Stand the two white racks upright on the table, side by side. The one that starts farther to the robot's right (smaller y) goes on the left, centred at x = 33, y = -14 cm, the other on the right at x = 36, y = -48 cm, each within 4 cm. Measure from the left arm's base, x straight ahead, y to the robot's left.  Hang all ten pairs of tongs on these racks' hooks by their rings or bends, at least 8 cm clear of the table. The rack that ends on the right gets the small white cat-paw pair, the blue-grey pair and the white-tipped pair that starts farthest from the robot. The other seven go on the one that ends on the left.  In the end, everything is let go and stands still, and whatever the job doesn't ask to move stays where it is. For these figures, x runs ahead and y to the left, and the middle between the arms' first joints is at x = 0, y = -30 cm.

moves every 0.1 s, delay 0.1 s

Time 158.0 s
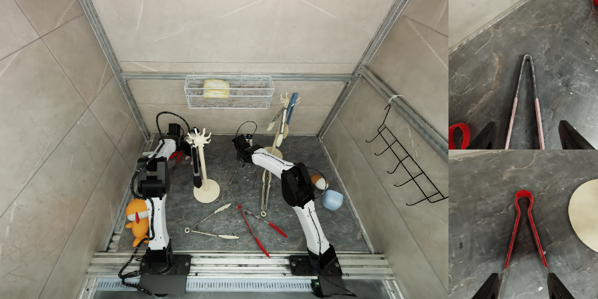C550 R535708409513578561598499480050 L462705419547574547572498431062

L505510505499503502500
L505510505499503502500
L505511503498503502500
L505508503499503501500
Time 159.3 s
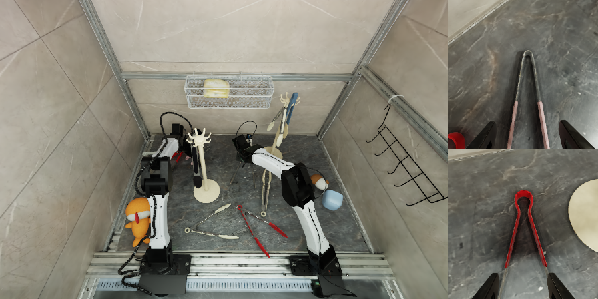C550 R535708409513578561598499480050 L463710420546577544570499429062

hold
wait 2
L506509504
L511518507
L513523509
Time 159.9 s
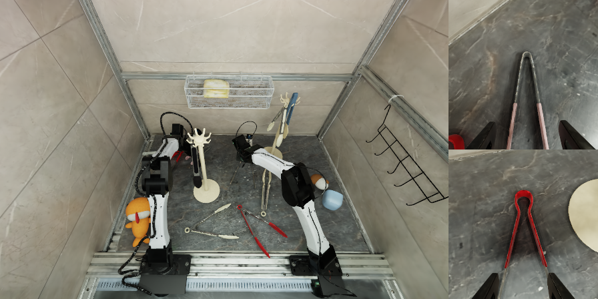C550 R535708409513578561598499480050 L464710421547577544570499428062

L513522509
L508515510
L504507512502498500500
L501504512503498500500
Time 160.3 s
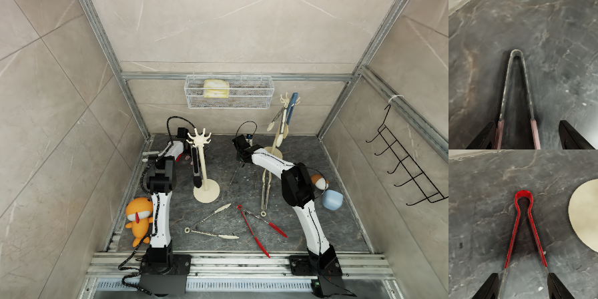C550 R535708409513578561598499480050 L468719421548578541568497427062

L501505510502498500500
L501507507
L502508507
L502508507
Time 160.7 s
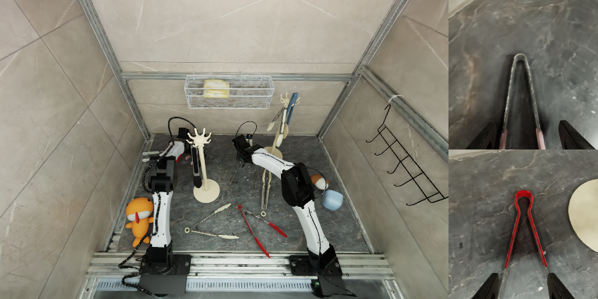C550 R535708409513578561598499480050 L469721423548577541568497426062

L502505507502497501500
L500502507502497501500
L499500506502497501500
L497501505501497501500
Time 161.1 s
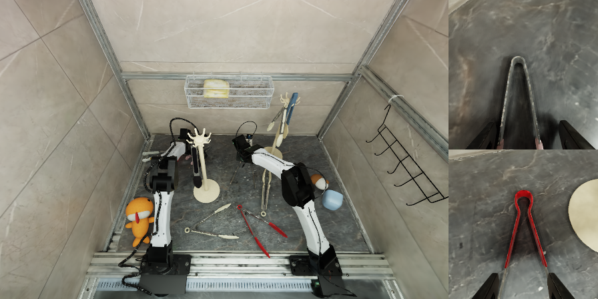C550 R535708409513578561598499480050 L471722424549577542568497426062

L496501504501497501500
L496502504501497501500
L496501504
L497502502
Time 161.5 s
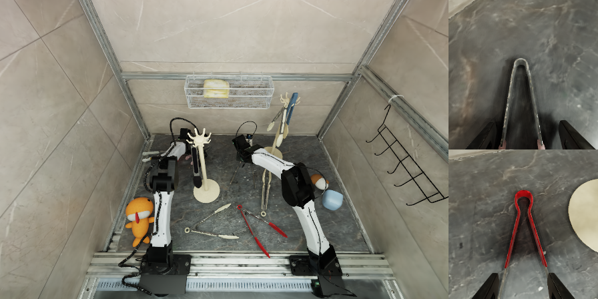C550 R535708409513578561598499480050 L470722425548577543568498427062

L498502500
L499503499
L499503499
L500503498
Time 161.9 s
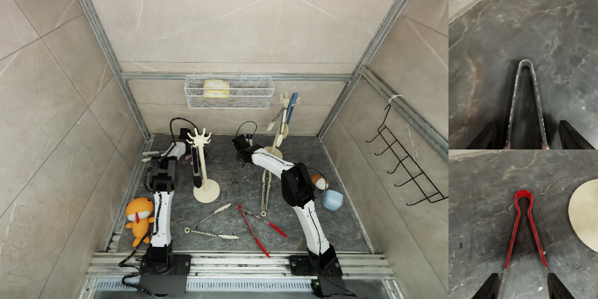C550 R535708409513578561598499480050 L470722426547577544569499428062

L500503498
L500502498
L500502498
L500502498
L500502498
L500502498
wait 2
L501499500500501500460
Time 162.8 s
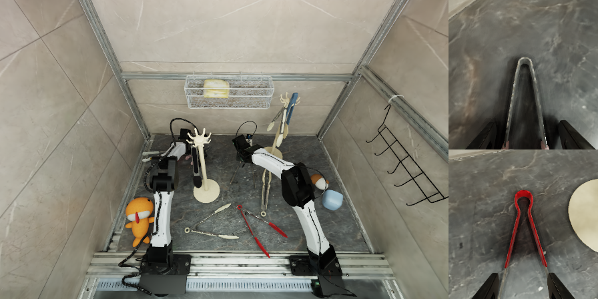C550 R535708409513578561598499480050 L470722425547577544569499428062

L500499500500500500460
L500499500500500500460
L500499500500500500476
L500499500500500500480
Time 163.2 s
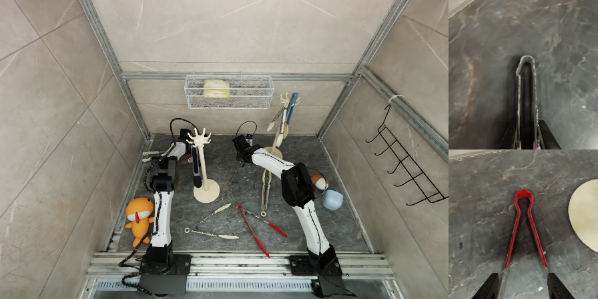C550 R535708409513578561598499480050 L470723425547577544569499428021

L500499500500500500480
L500499500500500500480
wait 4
L497485497
L494471494
L491451489501500498490
L487430486504499496490
L483413484509498492490
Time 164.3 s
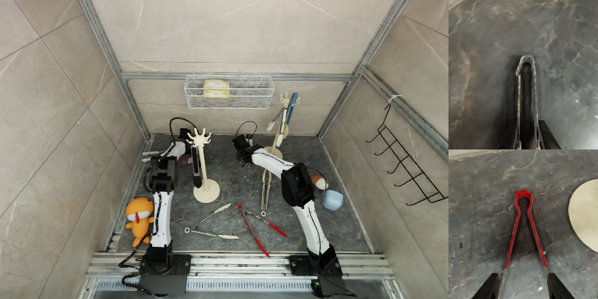C550 R535708409513578561598499480050 L469720423547578541570496428021

L487425490510499493490
L489425489512499490490
L491429483512498488490
L489427473512498486490
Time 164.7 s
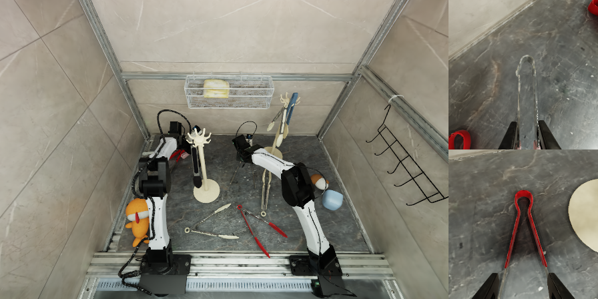C550 R535708409513578561598499480050 L464701419550573548572497430021

L485415471516497486490
L490426485516498489490
L491427483517499489490
L493431476516499488490
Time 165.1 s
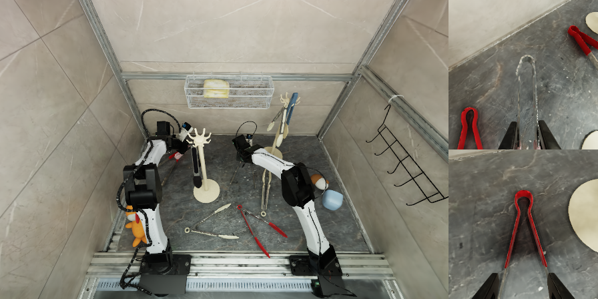C550 R535708409513578561598499480050 L458684410554563555575494434021

L492432462515499487490
L491423456517498487490
L496434471517499491490
L500437469517500491490
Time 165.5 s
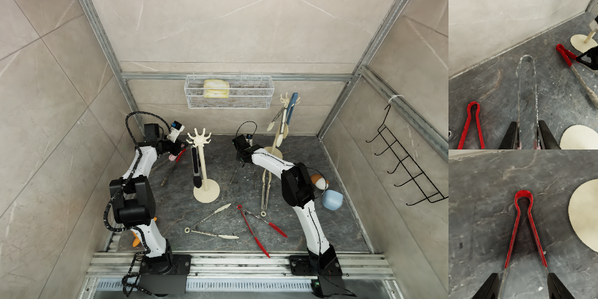C550 R535708409513578561598499480050 L454670399558552563577492436021

L500445462516501491490
L496447448515500490490
L494444448516500491490
L496445453517501493490
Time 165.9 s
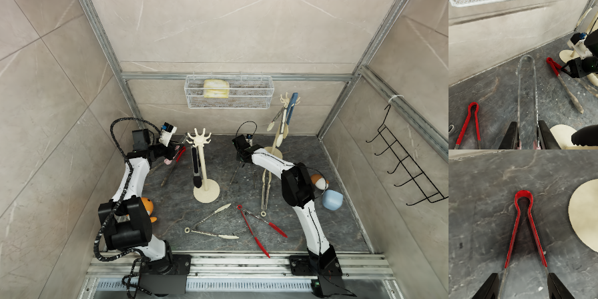C550 R535708409513578561598499480050 L452658386560541569578491438021

L498454459515502494490
L497464460513502494490
L495467459512501494490
L495468461512501495490
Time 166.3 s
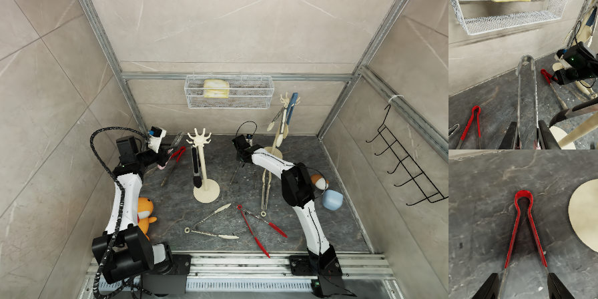C550 R535708409513578561598499480050 L449647373561529574579493439021

L497465460513502495490
L498466459513502496490
L500470461512503496490
L505471459512503497490
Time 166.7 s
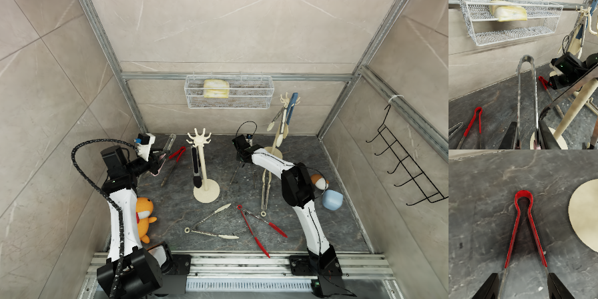C550 R535708409513578561598499480050 L446640362560520578580494440021

L509473457511504497490
L510474456510504497490
L517475456510504498490
L523479457508505498490
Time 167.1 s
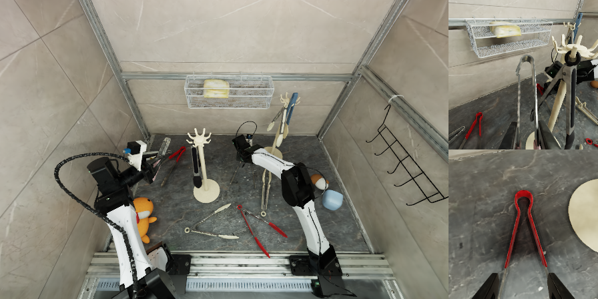C550 R535708409513578561598499480050 L446632350560510580580497440021

L527482458507505498490
L530483460506505499490
L533485463505505500490
L528489471504504500490
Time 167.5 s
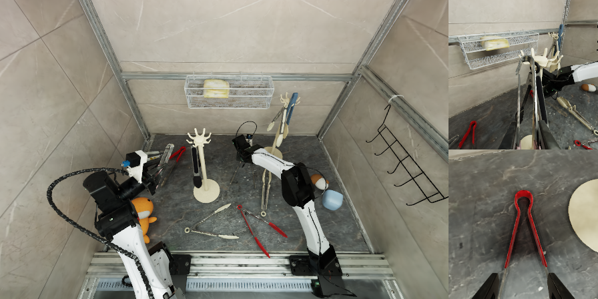C550 R535708409513578561598499480050 L453626337562503578578503438021

L527492478503503499490
L528492481502503499490
L531490487
L530487494503498500490
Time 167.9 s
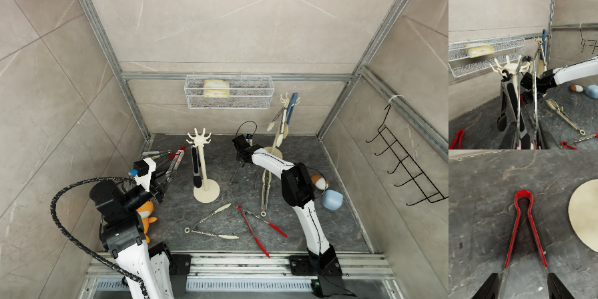C550 R535708409513578561598499480050 L464624329568501573573504432021

L522488504503490500490
L512486510503482500490
L496485514503475500490
L484483516503472499490
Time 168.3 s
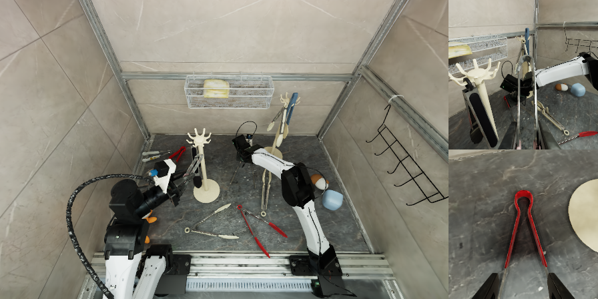C550 R535708409513578561598499480050 L478624327573504568568502427021

L475483517502471498490
L475484515502473498490
L477484512502476498490
L478484510502477497490
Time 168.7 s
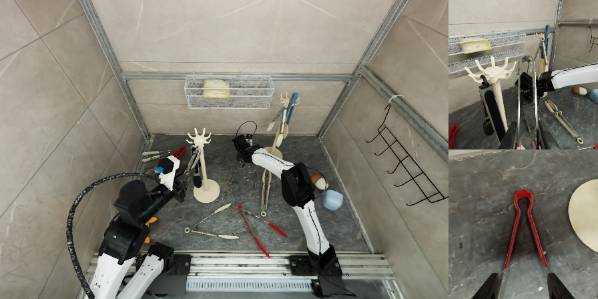C550 R535708409513578561598499480050 L476624331559507581581502441021

L478484510503478497490
L479484510503480497490
L482485512504484497490
L486486511505488496490
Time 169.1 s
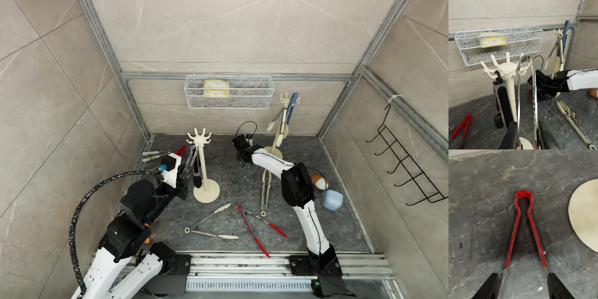C550 R535708409513578561598499479050 L474625335546510588589501454021

L491485509506492496490
L494484507507495495490
L496485507507496495490
L497487508507497495490
